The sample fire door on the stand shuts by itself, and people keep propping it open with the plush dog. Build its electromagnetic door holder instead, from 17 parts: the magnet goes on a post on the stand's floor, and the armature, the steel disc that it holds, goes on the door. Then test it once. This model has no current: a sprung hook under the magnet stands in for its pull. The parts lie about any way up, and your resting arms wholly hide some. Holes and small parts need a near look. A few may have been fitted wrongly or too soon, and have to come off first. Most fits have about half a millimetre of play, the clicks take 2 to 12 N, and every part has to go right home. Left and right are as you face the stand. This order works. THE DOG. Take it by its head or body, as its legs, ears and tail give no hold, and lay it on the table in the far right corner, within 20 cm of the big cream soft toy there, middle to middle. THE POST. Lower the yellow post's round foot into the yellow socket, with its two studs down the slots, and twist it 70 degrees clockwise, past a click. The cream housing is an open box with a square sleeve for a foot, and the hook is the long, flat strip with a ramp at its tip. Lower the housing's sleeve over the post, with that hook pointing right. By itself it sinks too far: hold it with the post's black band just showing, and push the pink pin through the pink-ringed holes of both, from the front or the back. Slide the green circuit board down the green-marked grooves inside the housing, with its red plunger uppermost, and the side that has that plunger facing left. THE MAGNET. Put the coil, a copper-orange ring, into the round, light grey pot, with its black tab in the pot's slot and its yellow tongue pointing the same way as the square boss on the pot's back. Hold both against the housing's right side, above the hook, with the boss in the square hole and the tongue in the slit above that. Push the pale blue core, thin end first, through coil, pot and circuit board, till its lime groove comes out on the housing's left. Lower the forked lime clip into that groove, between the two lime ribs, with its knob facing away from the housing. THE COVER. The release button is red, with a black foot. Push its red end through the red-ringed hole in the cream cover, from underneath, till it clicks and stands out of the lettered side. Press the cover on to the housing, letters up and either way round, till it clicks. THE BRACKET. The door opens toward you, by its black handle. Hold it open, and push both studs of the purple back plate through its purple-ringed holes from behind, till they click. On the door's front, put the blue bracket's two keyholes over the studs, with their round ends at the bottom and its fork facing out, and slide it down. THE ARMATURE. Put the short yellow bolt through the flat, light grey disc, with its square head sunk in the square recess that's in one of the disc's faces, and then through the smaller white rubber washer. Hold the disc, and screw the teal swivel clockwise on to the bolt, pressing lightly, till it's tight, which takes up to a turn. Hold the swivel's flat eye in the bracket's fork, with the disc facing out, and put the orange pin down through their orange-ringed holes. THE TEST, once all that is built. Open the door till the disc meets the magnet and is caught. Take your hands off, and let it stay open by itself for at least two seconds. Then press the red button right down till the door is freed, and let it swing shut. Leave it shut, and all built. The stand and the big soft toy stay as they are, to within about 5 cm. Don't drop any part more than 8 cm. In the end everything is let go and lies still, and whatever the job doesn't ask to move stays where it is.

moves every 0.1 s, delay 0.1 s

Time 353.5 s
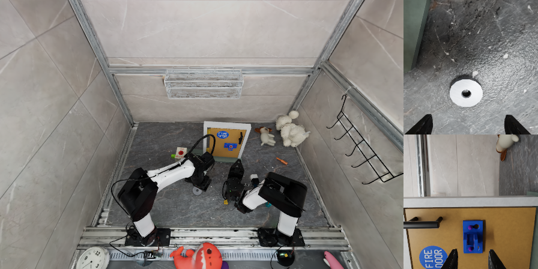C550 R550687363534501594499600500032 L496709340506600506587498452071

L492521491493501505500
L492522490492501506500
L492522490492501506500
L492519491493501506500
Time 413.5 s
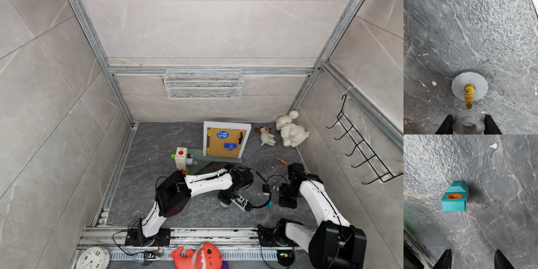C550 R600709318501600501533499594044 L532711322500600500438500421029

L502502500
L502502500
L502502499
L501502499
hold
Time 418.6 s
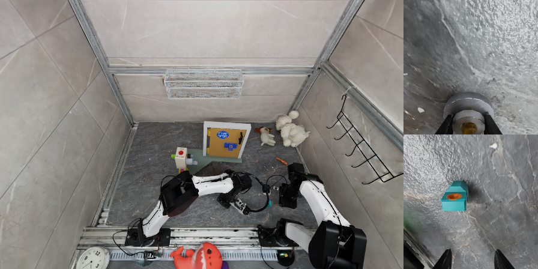C550 R600709318501600501533499594044 L532722322499600500437499423029

L500501501
L500501501
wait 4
L500499501500500499514
L500499501500500499512
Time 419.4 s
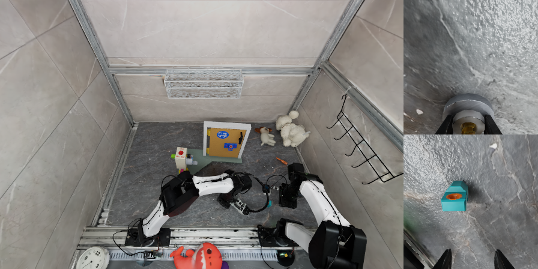C550 R600709318501600501533499594044 L532722322498600500437499423029

L500499500500500499511
hold
hold
hold
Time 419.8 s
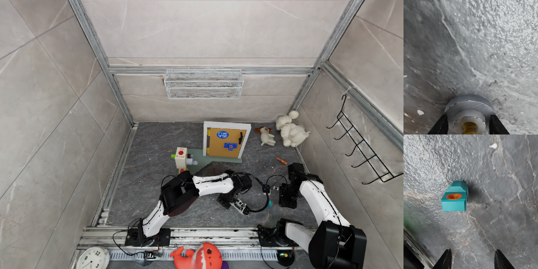C550 R600709318501600501533499594044 L532723322499600500437499423040

hold
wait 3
L498488499499500500500
L497477498
L496468497499500502500
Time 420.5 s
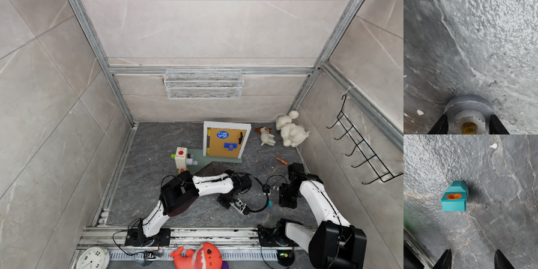C550 R600709318501600501533499594044 L532723322498600500437499423040

L497459497
L498452498499500500500
L495450497
L496448498
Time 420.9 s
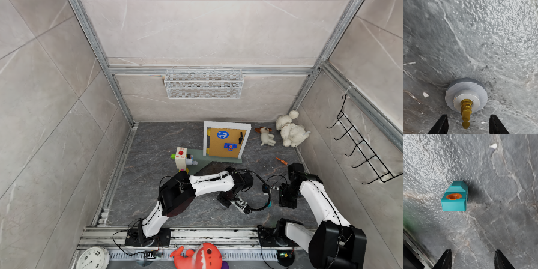C550 R600709318501600501533499594044 L531715321497600499436497423040

L498447498500500500500
R491489497499504500500 L501450499500500499500
R482478494498507500500 L501455499500500499500
R471478500500506500500 L498469498
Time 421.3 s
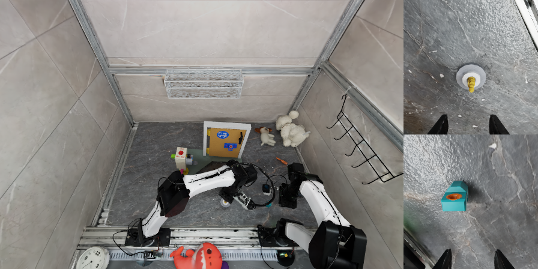C550 R599708318501600501535499594044 L533701322499600500436499423040

R468485504502505500500 L496481498
R475495502501505500500 L494491497
R485506500500505500500 L496492498
R492512500500503500500 L499492498
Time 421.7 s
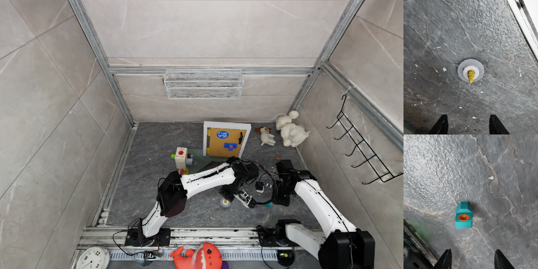C550 R590704320501600504535496594044 L533697322498600500436499423040

R494517498 L499492499
R495519497498499500500 L500493500
R495517499 L501495500
R496514501499498500500 L501496499
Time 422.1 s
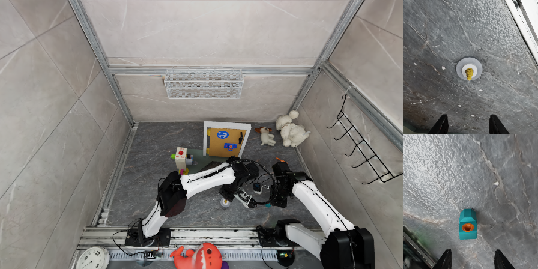C550 R588708319501600503536497593044 L532696322497600500436498423040

R497513499 L501497499
R498512497 L501498500
R498513496498498500500
R498511496498498500500
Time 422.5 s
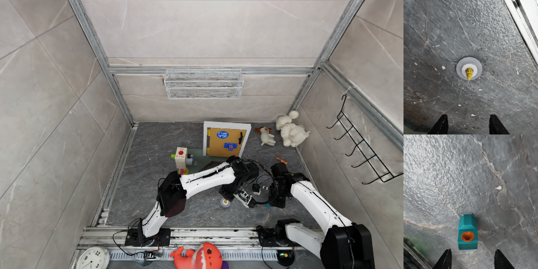C550 R588711319501600503536497593044 L532695322498600499436498423040

R498509497
R498507497
R498505497
R498505496
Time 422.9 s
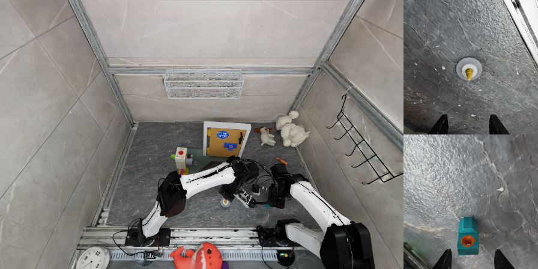C550 R588712319501600503535497593044 L532695322498600499436498423040

R498505496
R499504497
R499502498
hold
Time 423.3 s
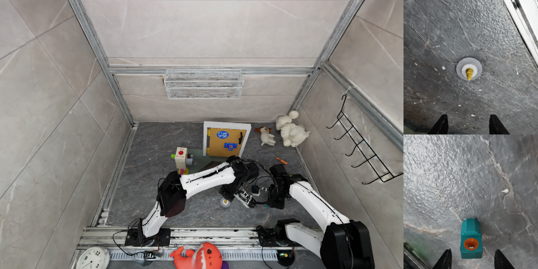C550 R587713319501600501534498594044 L532695322498600499436498423040

hold
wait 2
R500502501501499500500
R500504503
R500507503501498500500
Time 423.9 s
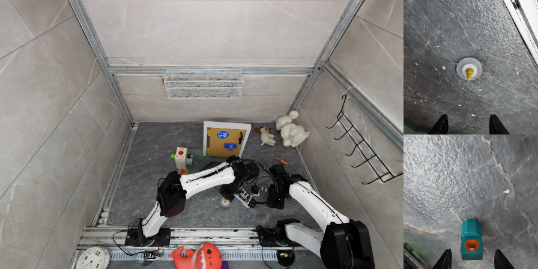C550 R587714319501600501534498594044 L532695322498600499436498423040

R500509504
R501510504501497500500
R501510504
R501510504
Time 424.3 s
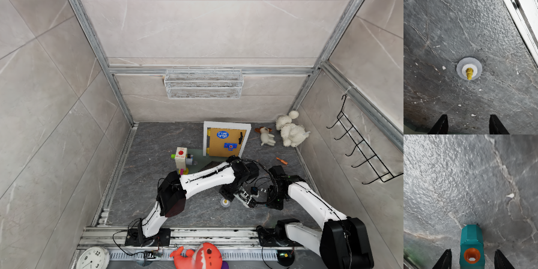C550 R587716319501600501532499595044 L532695322498600499436498423040

R501510504
R501507504
R500506503
R500506502501501500500
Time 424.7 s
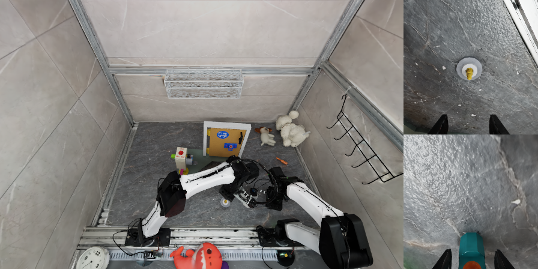C550 R587719319501600501531498595044 L532695322498600499436498423040

R501506500
R501506500499502500500
R501506500
R501504501
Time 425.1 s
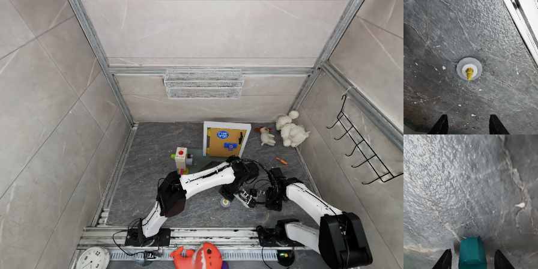C550 R587721319501600501531499595044 L532695322498600499436498423040

R501502501
R500501502
R500500501
hold
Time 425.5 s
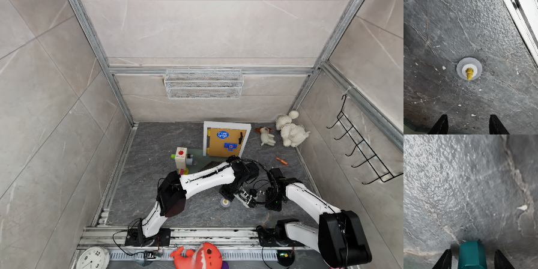C550 R587722319501600501531499595044 L532695322498600499436498423040

R501500500500502500460
R501500500500502500460
R500500500500501500477
R500500500500500500478
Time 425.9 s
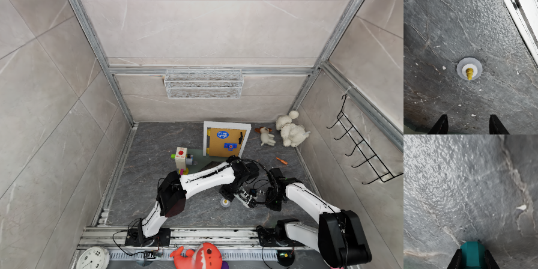C550 R587722319501600501532499595023 L532695322498600499436498423040

R500500500500500500478
R500500500500500500478
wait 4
R501490498499500500490 L491501496501500498500
R501479495498500500490 L482501492502500496500
R497474497499497500490 L469501486501500496500
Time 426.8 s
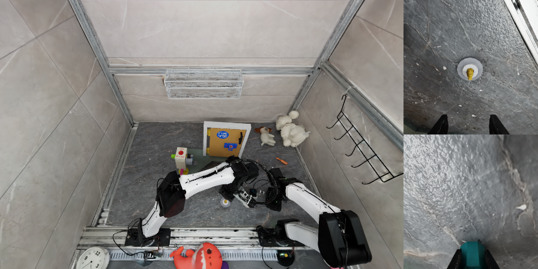C550 R587722318501600500533499595023 L531695321499600500436499423040

R494472501501495500490 L465500485501500497500
R492476501501493500490 L466503485
R487482499500490500490 L465507484
R484485501500487500490 L463509484
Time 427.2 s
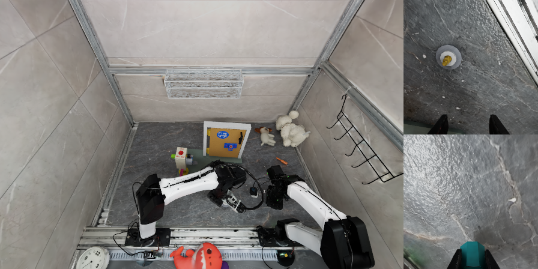C550 R586715318501600501529499596023 L519693316502600501436502423040

R481487502500486500490 L461508484499500502500
R487490504501490500490 L474506489
R486491504500489500490 L474507488
R484491503501487501490 L468510486499500503500
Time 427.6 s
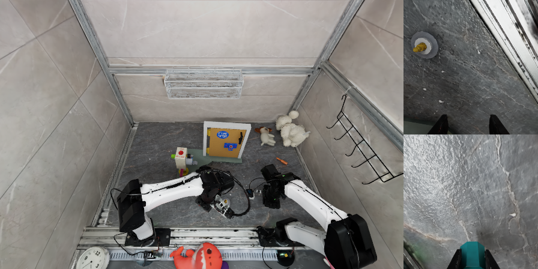C550 R581713318501600500517499599023 L508693311504600501436503423040

R479489504501483501490 L458511482498500505500
R477489504501482501490 L455507481498500505500
R477489504501482501490 L456506481498500505500
R477489503501482501490 L452508480498500507500
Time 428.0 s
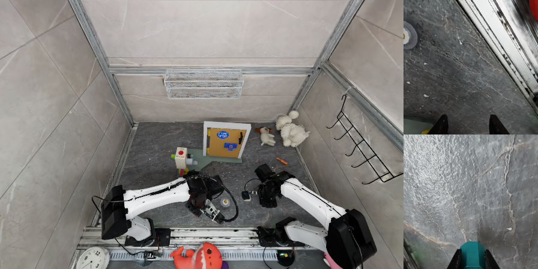C550 R575712319501600500501500600023 L497693307504600501436504423040

R474488503501479501490 L454508481498500507500
R470487503500476501490 L457507483498500506500
R467487503500474501490 L470507489498500506500
R467487502500473502490 L481508493498500507500
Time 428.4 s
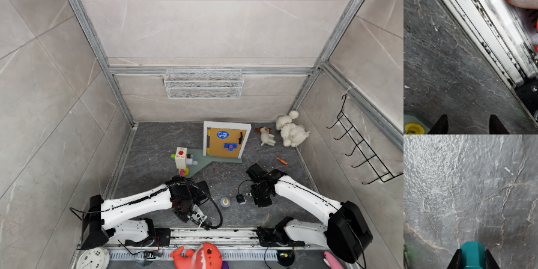C550 R567710319501600501480500598023 L486693301505600502436504423040

R467487501500473502490 L489509497498500507500
R467486500500473502490 L491510498498500507500
R467486500500472501490 L491510498498500507500
R467487500500472501490 L492510498498500507500
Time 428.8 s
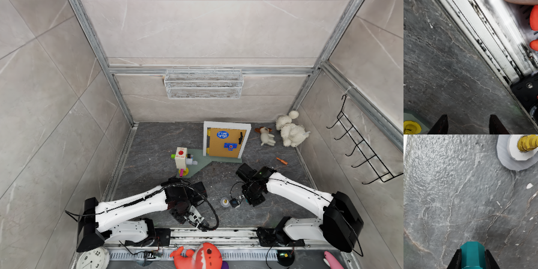C550 R557707320500600501455499589023 L484692301505600501436504423040

R468487500499472501490 L493509498498500506500
R468487500499472501490 L495506499499500504500
R468487499499472501490 L497503500
R468487498499471501490 L498501501
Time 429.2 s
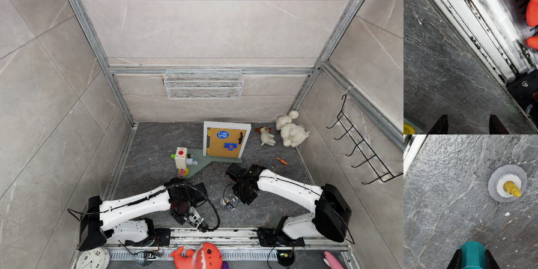C550 R547705320500600501433499574023 L482695300500600499436500423040

R468487498499471501490
R468487498499471501490
R468490499500474502490
R469492500500477502490
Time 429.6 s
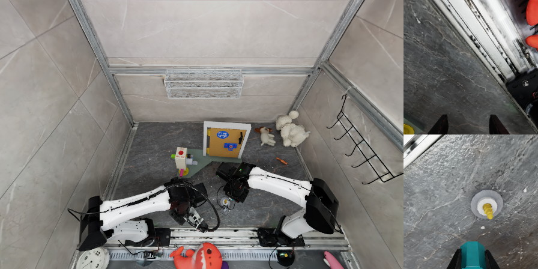C550 R537702321499600501416499554023 L482695300499600500436499423040

R479495499500483502490
R487502500500489501490
R493508500500493501490
R494512501500495501490
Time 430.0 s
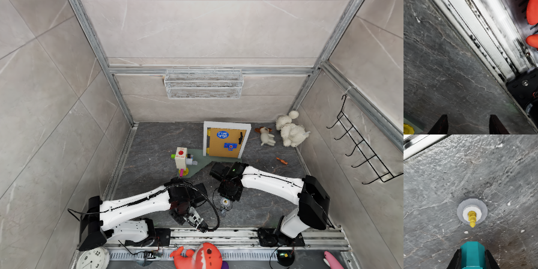C550 R531702321498600501409498542023 L482695300499600500436499423040

R495514500500496501490
R497511499500497500490
R497508499
R498508499
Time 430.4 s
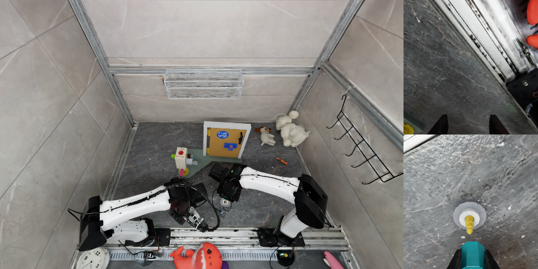C550 R531705322498600501409498540023 L482695300499600500436499423040

R500510498
R502511498499498498490
R501510499
R500507500
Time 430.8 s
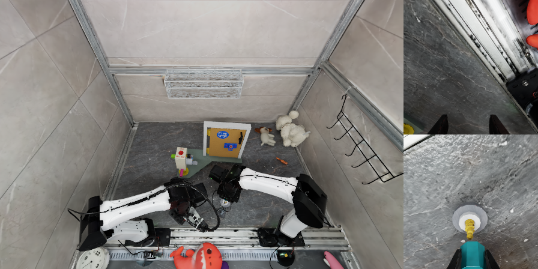C550 R531708322498600501409498540023 L482695300499600500436499423040

R501504499
R501502499
R501501499
hold
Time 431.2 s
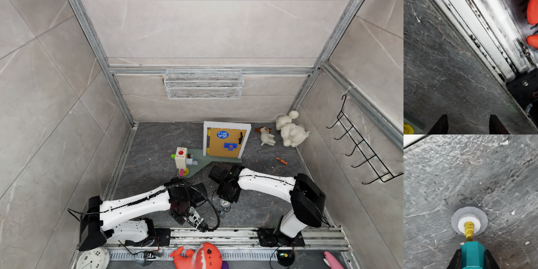C550 R531709322498600501408498540023 L482695300499600500436499423040

hold
hold
hold
hold
hold
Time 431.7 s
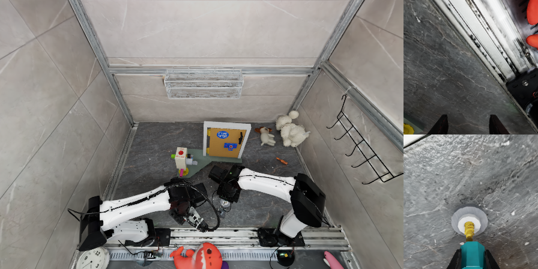C550 R531709322498600501408498539023 L482695300499600500436499423040

hold
R502502500
R503504500
R503506500499501500490
R502506500
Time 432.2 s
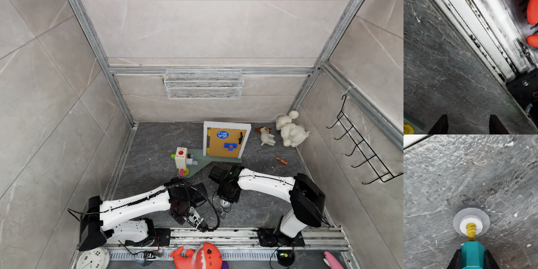C550 R531710321499600500408499538023 L482695300499600500436499423040

R499503502
R498501502
R497500502
R498500502
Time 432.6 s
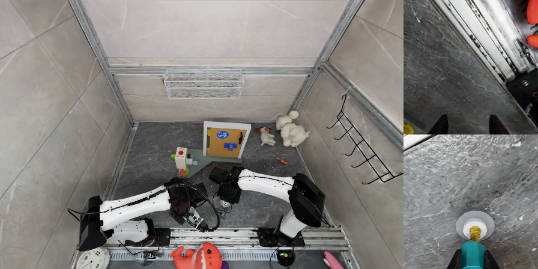C550 R532711321500600500408500538023 L482695300499600500436499423040

R498500502
hold
hold
hold
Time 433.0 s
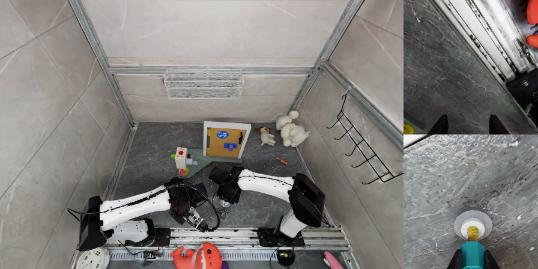C550 R532711321499600500408499538023 L482695300499600500436499423040

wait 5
R500501500
R500502499499500500490
R500503499
R500504500
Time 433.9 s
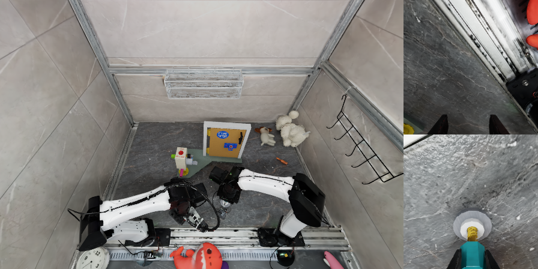C550 R531711321499600500408499539023 L482695300499600500436499423040

R500504500
R500504500
R499504500
R499503501
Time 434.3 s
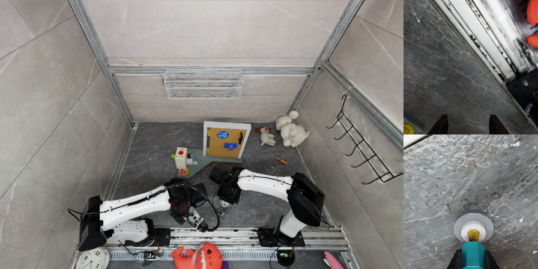C550 R532713321499600499408499539023 L482695300499600500436499423040

R499504501
R499505500
R500507500
R499507500
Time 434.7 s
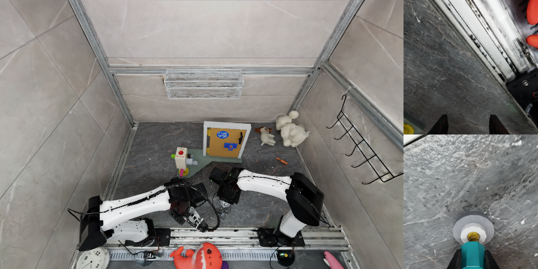C550 R532714321499600499408499539023 L482695300499600500436499423040

R498507501
R500500500
R500500500
R500499500
R499498500
R499497501
R499496501
R499496501
R498496500
R497496500
R496496500
R495495500501498501490
R495495500
R496495501
R496495501
R496495501
R496495501
R497496501
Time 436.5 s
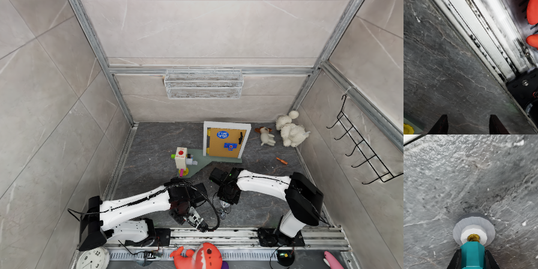C550 R532714321498600499408499539023 L482695300499600500436499423040

R498497501
hold
hold
hold
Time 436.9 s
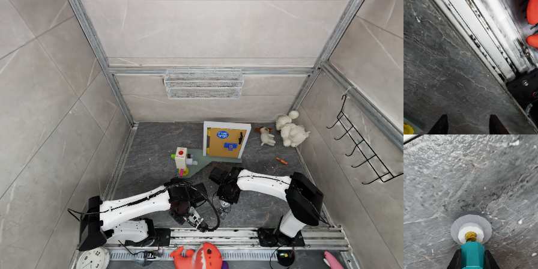C550 R531714321498600499408499538023 L482695300499600500436499423040

hold
R499500500
R499501500
R500502501
R500503501
R500504501
R500505502500501500490
R500506502
R500508501
R501510501
R501512501
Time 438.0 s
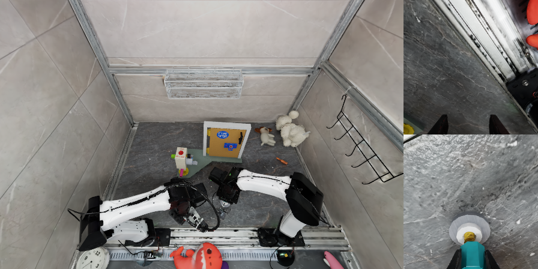C550 R531714322497600500408498538023 L482695300499600500436499423040

R502513500
R503514500
R504513499
R504512499
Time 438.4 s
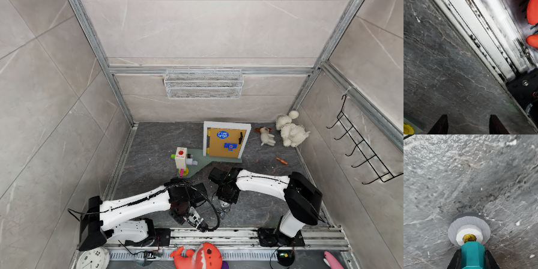C550 R530714322497600500408498538023 L482695300499600500436499423040

R505512499
R505512499
R505512499
R500500500500500500490
hold
R500499500
hold
R501499501500501499490
R502499501
R502500501
R502502501
R502503501
R502505501
R502505501
R502505501
R503505500
R503505500
R503505500
R503504500
R503504500
R503504500
R502503499
R502501499
R502499499
R502497499
R502496500
R500494500
R500494500
R500494500
R500494500
R501494500
R500494501
R498495502
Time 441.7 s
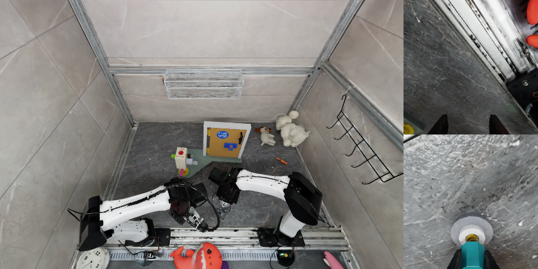C550 R531714321498600499408499538023 L482695300499600500436499423040

R498496502
R499498501
hold
hold
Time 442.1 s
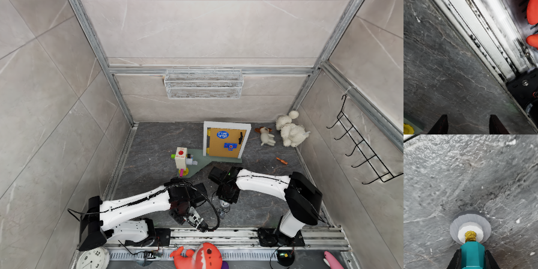C550 R530713322498600499408499539023 L482695300499600500436499423040

R500500500
R500501500
R500502501
R501503501
R501503501
R501503501
R501503500
R501503500
R502503500
R502503499
R501502499
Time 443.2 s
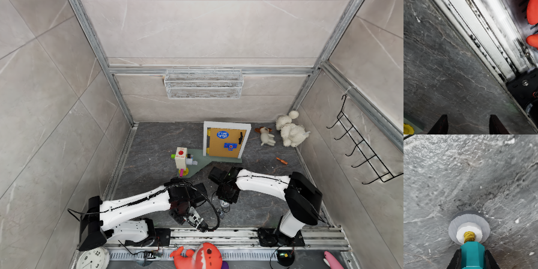C550 R530714322498600500408498539023 L482695300499600500436499423040

hold
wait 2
R501500499
R502500499
R502500499
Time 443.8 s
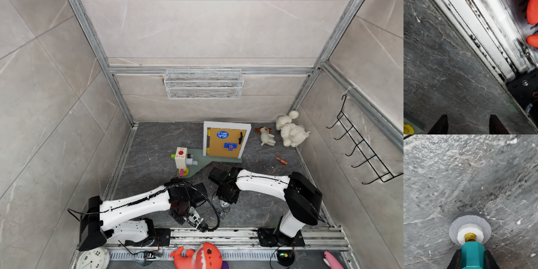C550 R531714322498600500408498539023 L482695300499600500436499423040

hold
hold
R500498500
R500498500
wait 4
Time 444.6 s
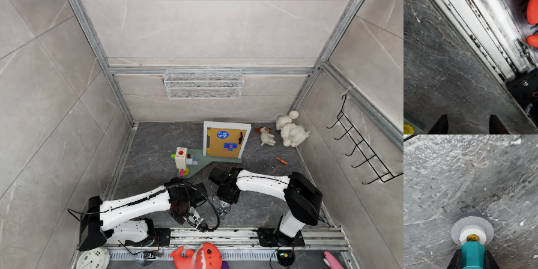C550 R531714322498600500408499539023 L482695300499600500436499423040

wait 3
R500501500
R500502500
R500503500
R499504500
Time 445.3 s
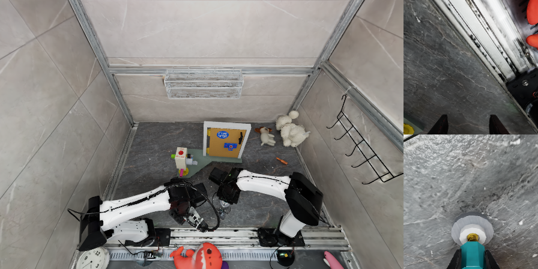C550 R531714322498600500408498539023 L482695300499600500436499423040

R499504500
R499505501
R499506500
R500507500
R500507500
R500507500
R500506500
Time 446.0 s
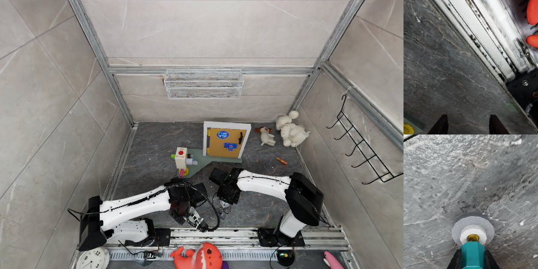C550 R531715321498600500408498538023 L482695300499600500436499423040

R500506500
R500507500
R500506500
R500506500
R500506500
R500505501
R500503502
R500502502499515498490
R500502501498528498490
R500502501498541498490
R499503502498547499490
R499504502498551499490
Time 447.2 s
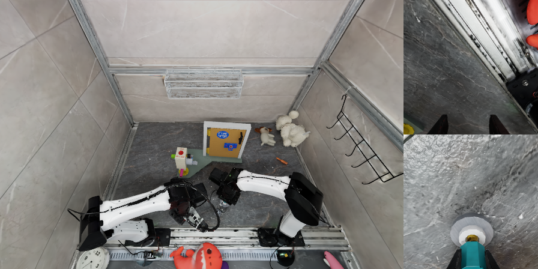C550 R531715322498600500419498558023 L482695300499600500436499423040

R499505501498552499490
R500507501497553498490
R500508501497553498490
R500509501497554498490
